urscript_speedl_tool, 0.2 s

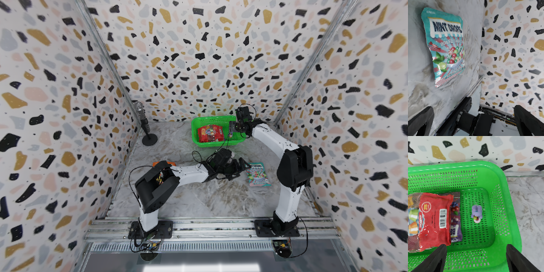R 220 608 588, 0 72 69, 100 1 -1, 67. L 222 648 302, 90 42 9, 42 -91 6, 94. Camera 791, 1 77 64, 100 -2 0

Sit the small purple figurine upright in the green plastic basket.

speedl(in_tool([-0.028, -0.005, -0.087, 0.00, 0.02, 0.02]), a=5) # right
rq_move(1) # right
speedl(in_tool([0.000, 0.000, 0.000, 0.00, 0.00, 0.00]), a=5) # left
rq_move(1) # left
